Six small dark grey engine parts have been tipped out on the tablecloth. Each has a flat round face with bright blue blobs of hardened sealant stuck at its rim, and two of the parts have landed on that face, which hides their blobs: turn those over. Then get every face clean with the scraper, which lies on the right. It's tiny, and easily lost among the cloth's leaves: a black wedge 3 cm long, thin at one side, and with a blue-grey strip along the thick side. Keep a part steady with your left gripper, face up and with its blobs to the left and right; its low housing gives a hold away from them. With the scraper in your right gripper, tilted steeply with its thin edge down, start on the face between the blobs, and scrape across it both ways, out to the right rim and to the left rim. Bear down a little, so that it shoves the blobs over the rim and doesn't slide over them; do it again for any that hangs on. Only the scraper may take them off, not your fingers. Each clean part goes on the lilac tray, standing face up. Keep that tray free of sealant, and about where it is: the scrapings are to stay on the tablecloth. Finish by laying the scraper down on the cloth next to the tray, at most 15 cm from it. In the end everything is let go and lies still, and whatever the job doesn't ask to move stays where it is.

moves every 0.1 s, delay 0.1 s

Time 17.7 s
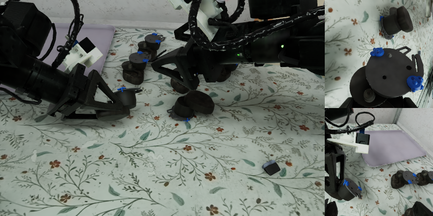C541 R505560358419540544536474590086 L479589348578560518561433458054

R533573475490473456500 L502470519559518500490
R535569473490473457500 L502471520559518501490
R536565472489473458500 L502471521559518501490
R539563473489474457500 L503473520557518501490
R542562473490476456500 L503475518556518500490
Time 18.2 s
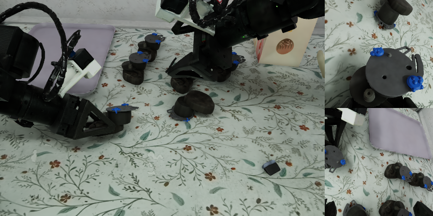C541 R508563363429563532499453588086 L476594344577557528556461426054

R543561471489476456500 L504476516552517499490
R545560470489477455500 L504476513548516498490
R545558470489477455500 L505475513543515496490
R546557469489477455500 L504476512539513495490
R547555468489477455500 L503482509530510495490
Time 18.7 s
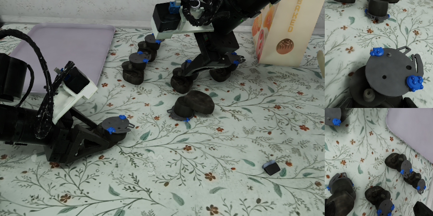C541 R512567368448580529461448576086 L474599342579549536546489412054

R547553467489477455500 L502488505524508496490
R547550467489477455505 L501491503516506496490
R547548467489478454505 L501494500511505497490
R546547467488480456500 L499497501505501499490
R546546467488481457500 L497501501501498501490
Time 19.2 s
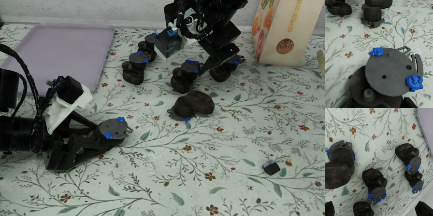C541 R515569372469590531432456558091 L474600342582543538543498410054

R542546464485486465500 L497501501500498501521
R538545463483491472500 L497501501501498501521
R536542462481495477500 L497500501501498501519
R535540462481497479500 L497500502
R535539462480499480500 L497499503
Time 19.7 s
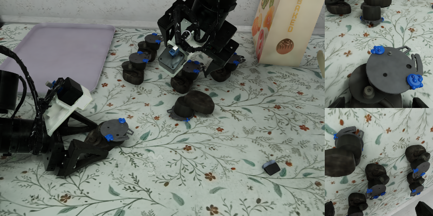C541 R516572373480592533418466547091 L474600341582544538543498410074

R535538461480499480500 L497499503
R534538461480499481500 L497499503
R534538461480500481500 L498499503
R534535462481500482500 L499499502
R532528465483500483500
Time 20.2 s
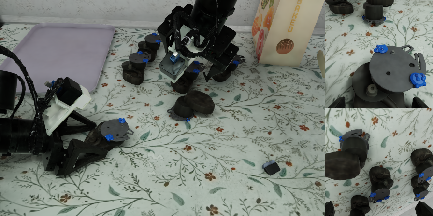C541 R517576371484594530417471547091 L473600342581544539544499410074

R528518470486500486500
R523510476489500489500
R520507481491500491500
R517505484492501493500
R513503488494500495500
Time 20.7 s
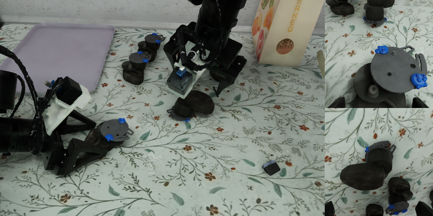C541 R521581366492597521415482549091 L473600342581544540544500410074

R509502491496500496500
R506501495497500498500
R503500498
hold
hold
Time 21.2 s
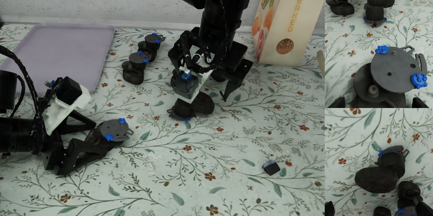C541 R524582363496599516414489550091 L473600342581544540544500410074

R498499501
R498499501
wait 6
R497506503 L500499493498502499500
R496512505502499502500 L499498487497504499500
R496521506 L494492485497505499500
R496529506 L492487484498506498500
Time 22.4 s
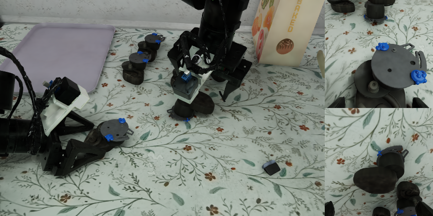C541 R524583363495598517414488549091 L472600341580544540545499411074

R497532506499500501494 L489484482498506498500
R497533505499500501494 L488485480497506497500
R499522503499500501495 L488484481498506497500
R501512503500501500500 L489483482498505497500
R501505503 L492489485497504498500
